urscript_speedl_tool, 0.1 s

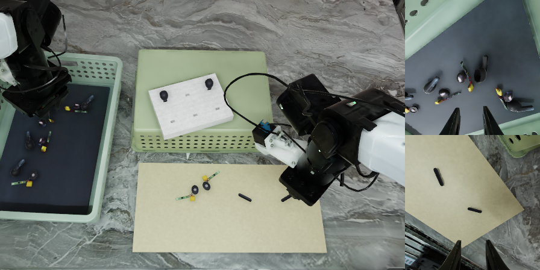R 208 625 206, 1 100 -2, 68 1 73, 30. L -262 652 360, -7 100 -3, 55 7 83, 27. Camera 712, 5 90 44, 100 -6 0

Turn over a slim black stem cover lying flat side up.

speedl(in_tool([0.073, -0.065, 0.057, -0.01, 0.00, -0.35]), a=5) # right
rq_move(174) # right
speedl(in_tool([-0.025, -0.072, 0.007, -0.06, 0.01, 0.71]), a=5) # left
rq_move(180) # left
